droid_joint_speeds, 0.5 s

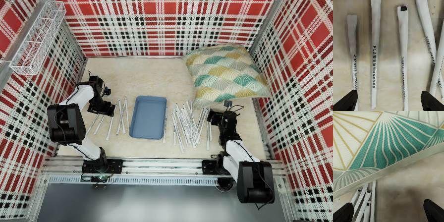R joints 1 52 5 19 3 7, 285 -310 74, 88 -4 -48, -10 -99 -9, 87. L joints 4 93 61 -58 0 15, 276 325 60, 0 1 -100, -19 -98 -1, 82. Camera -186 -32 944, 48 1 -88, 1 -100 -1

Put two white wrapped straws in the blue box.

[0.00, 0.00, 0.00, 0.00, 0.00, 0.00, 0.00, 0.00, -0.01, -0.01, 0.00, 0.00, 0.00, 0.05]
